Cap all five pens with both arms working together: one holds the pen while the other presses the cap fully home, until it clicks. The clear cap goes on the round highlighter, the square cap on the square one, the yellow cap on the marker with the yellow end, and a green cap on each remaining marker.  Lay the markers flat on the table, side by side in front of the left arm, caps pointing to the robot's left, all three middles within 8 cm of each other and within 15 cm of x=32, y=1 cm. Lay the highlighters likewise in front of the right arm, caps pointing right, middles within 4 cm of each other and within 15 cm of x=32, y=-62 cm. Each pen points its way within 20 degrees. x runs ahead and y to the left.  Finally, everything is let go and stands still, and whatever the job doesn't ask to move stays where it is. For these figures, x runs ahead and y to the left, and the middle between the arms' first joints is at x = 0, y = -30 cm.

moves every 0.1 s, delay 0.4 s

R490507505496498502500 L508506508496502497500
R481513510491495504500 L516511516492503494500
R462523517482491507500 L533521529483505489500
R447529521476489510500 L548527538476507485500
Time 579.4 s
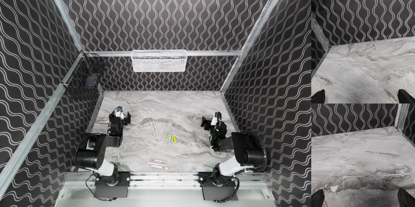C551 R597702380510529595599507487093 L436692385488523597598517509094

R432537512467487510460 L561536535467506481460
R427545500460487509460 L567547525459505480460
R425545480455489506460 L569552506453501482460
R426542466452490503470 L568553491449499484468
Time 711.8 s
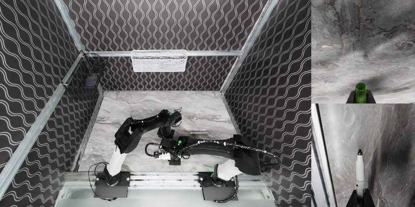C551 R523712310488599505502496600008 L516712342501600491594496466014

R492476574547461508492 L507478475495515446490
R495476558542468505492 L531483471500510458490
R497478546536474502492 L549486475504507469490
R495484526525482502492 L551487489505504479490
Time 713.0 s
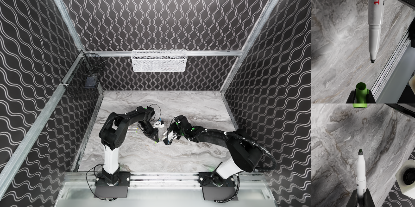C551 R521707359448572546445431547009 L502709338550575456557433452014

L510489501498499494490
L509489501498499495490
L509489501498499495490
L508491500498499495490
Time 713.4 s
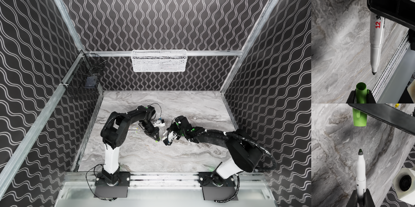C551 R520707359446571546445429545009 L503710339551574456557433452014

L505494498498500497490
L502498497
L501499498
hold
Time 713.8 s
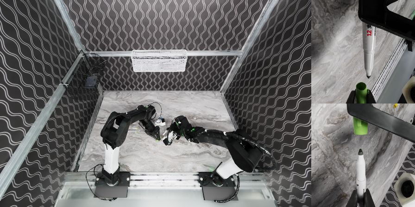C551 R520707359446570546446429545009 L504708340552573457556432452014

hold
hold
hold
hold
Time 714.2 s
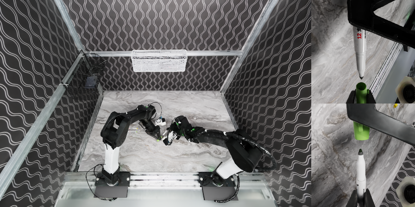C551 R520707359446570546446429545009 L506707340555571456554430454014

hold
L501501501
L502501501
L502501502
L502501502
L501500503
L501500503
L501500503
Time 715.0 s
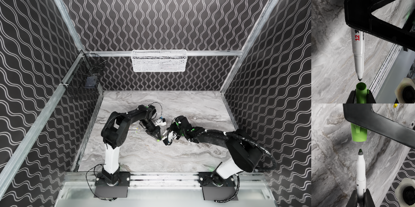C551 R520707359446570546446429545009 L506707340554571455554430454014

L501501502
L501501502
L502500503
L502500503
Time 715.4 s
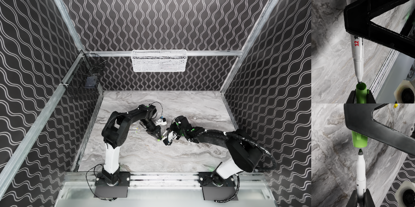C551 R520707359446571546446429545009 L507707341555571455554430454014

L503500504
L503500504
L502500503
hold
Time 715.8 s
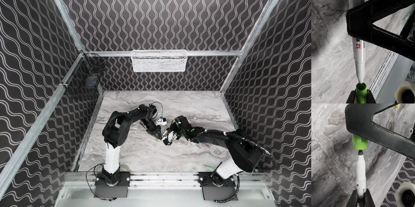C551 R520707359446571546446429545009 L507707341554571455554430454014

hold
hold
L502500503
L504500505
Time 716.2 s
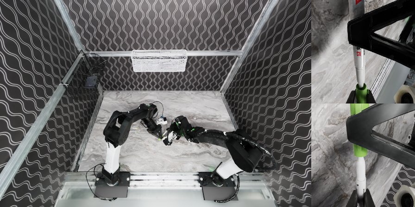C551 R520707359446571546446429545009 L508707342554571455554430454014

L506500508
L508500510
L509500511
L510500512
R496499496 L510500513
R493499492 L510501513
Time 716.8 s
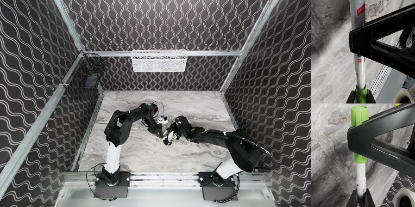C551 R520707359446571546446429545009 L509707343554571455554430454014

R491499489 L509500512
R487499486 L510500513
R486498487501496501492 L509499512501497499490
R486498488501494502492 L508500512502497498490
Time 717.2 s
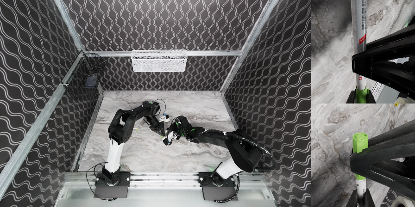C551 R520708359447571547446430546009 L512707347554571455554430454014

R486497488500493502492 L508500512503497498490
R486497488500492502492 L508500512504497497490
R486497488500492502492 L508500513504497497490
R486497488500492502492 L508500512504497497490
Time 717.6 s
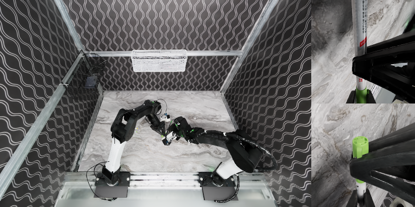C551 R521708359451572550447430549008 L513707348552571452554429455014

R487497488500492502492 L508500512503497497490
R487497488500492503492 L508500512503497497490
R487497488500492503492 L508500512503497497490
R487497488500492503492 L508500512504497497490
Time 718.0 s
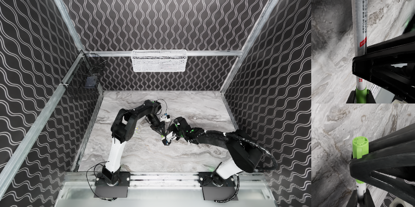C551 R521708359452572550448430549008 L513707348551571451555430455013

R492497496500492502492 L502500506504497497490
R498498503500492502492 L497500500504496497490
R501497508500492502492 L493500495504497497490
R504496513501493503492 L489499493505498498490
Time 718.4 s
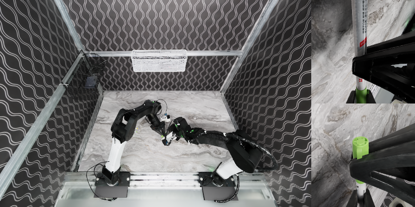C551 R521708358452572550448430549008 L513707347551571451555429455013

R505495515502496503492 L489498496506500499490
R504495515502498502492 L490499497507502499490
R502496511 L494499501506504500490
R498496507 L497499505506505500490
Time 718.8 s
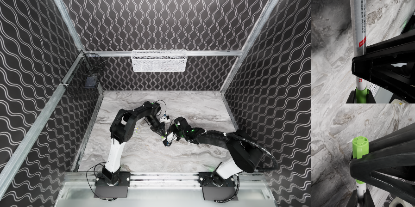C551 R521709357450573547446431548008 L513708346554569452555428458014

R499496507502502501492 L496499505506505500490
R501497508 L496500505506504500490
R501498507 L496501503505504499490
R501498507 L497501503505504499490
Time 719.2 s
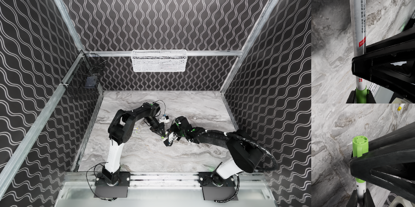C551 R520708357446572544444431545009 L513708345556568454556427460014

R501498507 L496501503505503499490
R501498507 L496501504505503499490
R501498506 L497501503505503499490
R501498506 L498501502504504499490
R501499506 L498501501504503499490
R501499505 L498501501504503500490
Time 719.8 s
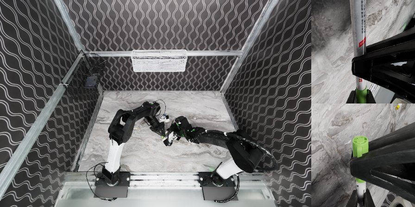C551 R520708358446571545445430545009 L513707346555570454556428458014

R501500503 L498502500503502500490
L498502500
L498501500
L498501499
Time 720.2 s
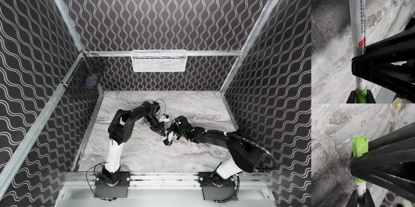C551 R520707358447571546445430545009 L513707347555570455555429457013

hold
hold
L499499499
L499499499
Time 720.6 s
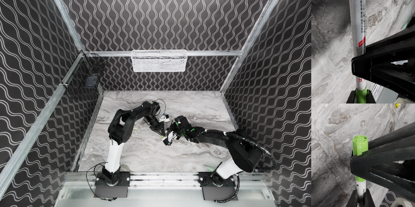C551 R520707359447571546445430545009 L513707347555571455554429454013

hold
R500499501500500501528
R500499501500500501528
R501499501500501500522 L500498499497499501490
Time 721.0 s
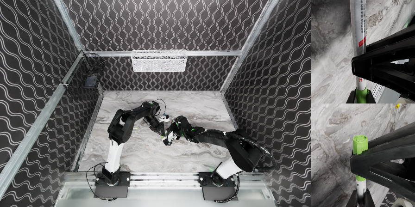C551 R520708359446571545444430545009 L512708347555571456553430453013

R501502498 L502495499497498499490
R502503497 L503495499497498499490
R503503498 L503495499497498499490
R503503498 L503495499497498499490
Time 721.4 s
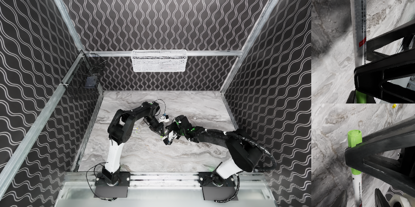C551 R519707359445570546446428544035 L512709347553573457554431451014

R507498495 L503495499497499499490
R511492491 L503495499
R517484485 L492498506504501499490
R521479481 L481502511509504499490
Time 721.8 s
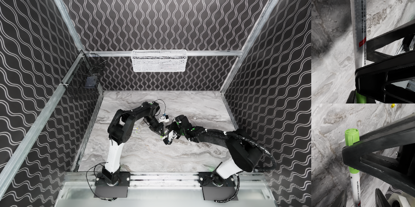C551 R519706360445570546447428545036 L511709347553573456555431452014

R524493486494506498500 L460506518519509501490
R524509491487511498500 L441509525528514503490
R529523499476522499500 L425511527534519506490
R534525504470531501500 L420512528537524509490
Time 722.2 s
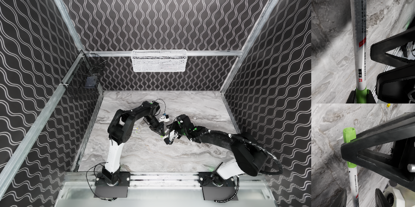C551 R521701358444568547448427544036 L512707348554572456554431452014

R537521507467539502500 L416514523536528512490
R539520505465544503500 L414515519534530515490
R542520500464547503500 L412514513531532519490
R544521496464549503500 L411513510528533521490
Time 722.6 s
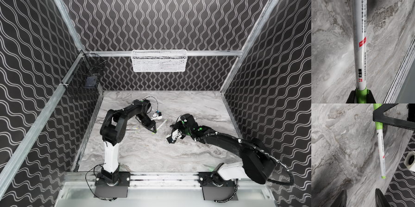C551 R527699357449572547455431557036 L495707354551580469550443435014

R546519491465551502500 L411512504524534524490
R546517488465552501500 L410513499521534526490
R545514485467553500500 L416518494516532526490
R545513482468554499500 L422522492512530526490
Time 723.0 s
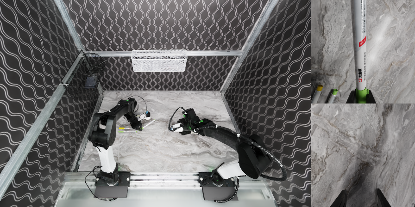C551 R538701362464583542490451587036 L469709359536592485538471412014

R545511478469555498500 L445528495508524520490
R545508475469555497500 L464532499505518515490
R542505474471553495500 L479524503504512511490
R539504472473549494500 L486516505503508508490
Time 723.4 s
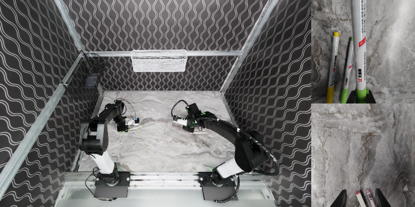C551 R550702363479592532538478590036 L445712357515599496518493402014

R532504472477540494500 L490512504501505506490
R527504473480533494500 L491511501500503505490
R518504477485521495500 L492510499499503505490
R511505481488512496500 L492511498499502505490
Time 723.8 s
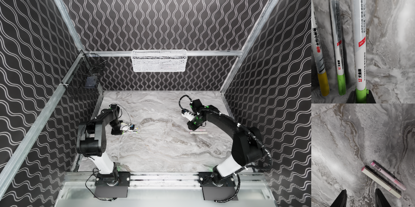C551 R561702361492598517580496560036 L435718355505600500504500400014

R507506484491505497500 L494510497498502504490
R506506487492502497500 L496507497498501503490
R506506489493501497500 L498503499
R505506489493500497500
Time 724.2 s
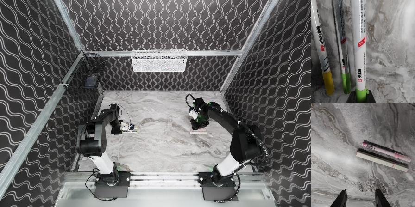C551 R567701358497600507594500534036 L434718357503600502501502400014

R504505491494500498500
R503502494496500499500
R502500497
hold
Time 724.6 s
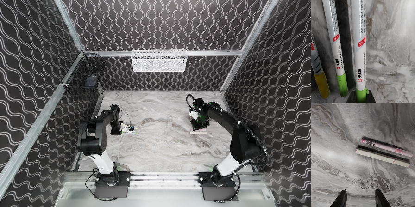C551 R568701356499600504595500530036 L432720356499600500500500400014

hold
hold
hold
L501503500
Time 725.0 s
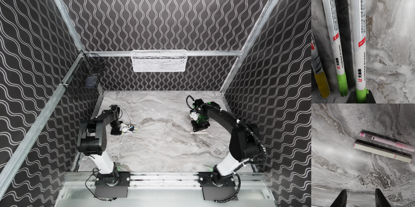C551 R569702354500600499596500530036 L432720356499600500500500400014

L501506500
L501510501
L500511501
L500510503
L500509504
L501507505
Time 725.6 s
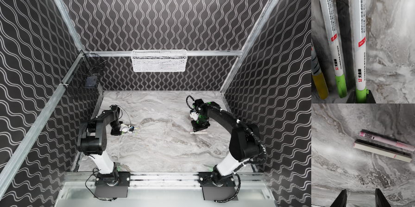C551 R569702354500600499596500529036 L432721356499600500500500400014

L501506504
L501504503
L500502503
L500501503
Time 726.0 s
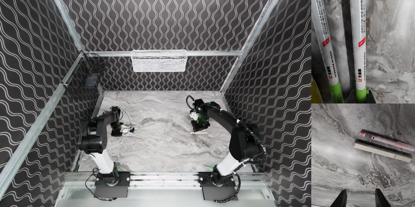C551 R569702354500600499596500529036 L432724355499600499500499400014

L500501502
L501501502
L501501502
hold
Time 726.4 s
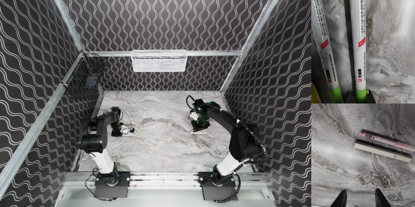C551 R569702354500600499596500530036 L432726356499600499500499400014

hold
hold
hold
L501499500501499499514
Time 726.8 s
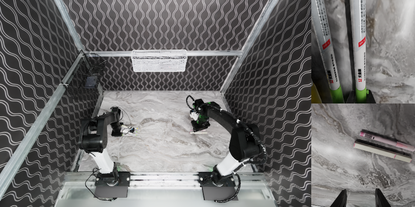C551 R569702354500600499595500530036 L432726356499600500500500400014

L501499500501499499513
L501497500500499499511
L500495501
L500492502
L500489503
L500484504
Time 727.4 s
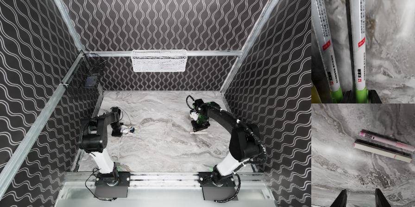C551 R569702354500600499595500530036 L432726356499600500500500400025

L500479506
L500472506
L500465506
L500462500
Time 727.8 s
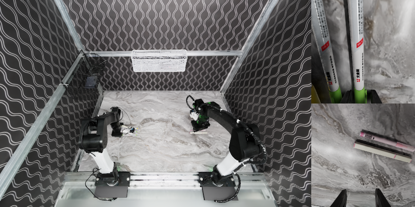C551 R569702354500600499595500530036 L433726356500600499500499400025

L501462493
L501459482
L500455476
L500457476
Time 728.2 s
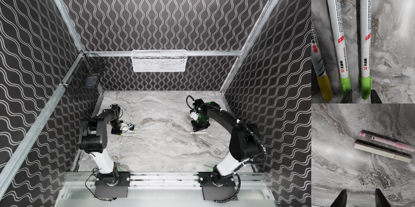C551 R569702354500600499595500530036 L433720358500600499500499400025

L500462479
L499475485
L499485491
L499490496
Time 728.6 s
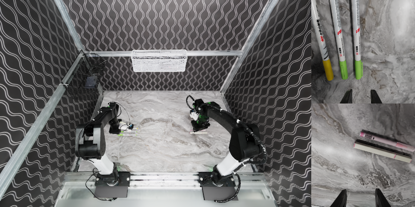C551 R569702354500600499595500530036 L433712355500600500500500400025

L499490499
L499490500
L499490501
L499491501
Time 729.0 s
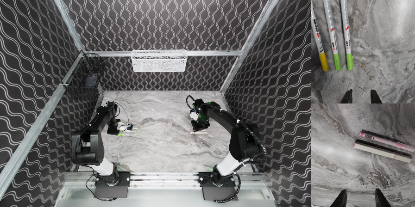C551 R569702354500600499595500530036 L433705350500600499500499400025

L499493501
L500497500
hold
hold
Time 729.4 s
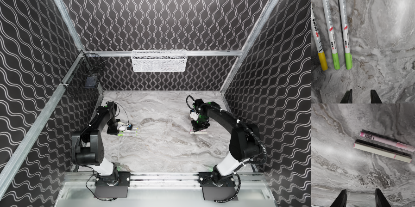C551 R569702354500600499595500530036 L433704349500600498500498400025

hold
hold
hold
hold
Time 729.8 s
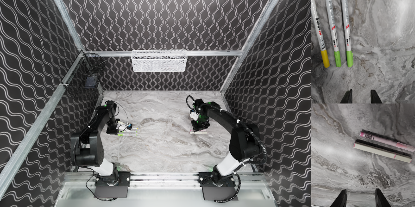C551 R569702354500600499595500530036 L433702349500600500501500400025

hold
hold
hold
hold
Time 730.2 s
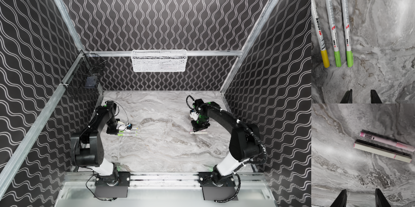C551 R569702354500600499595500530036 L433702349500600500501500400025

hold
hold
hold
hold
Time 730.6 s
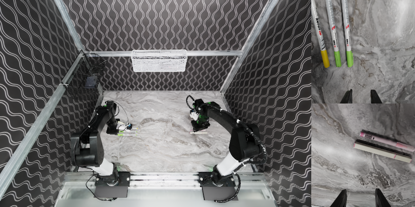C551 R569702354500600499595500530036 L433702349500600500500500400025

done
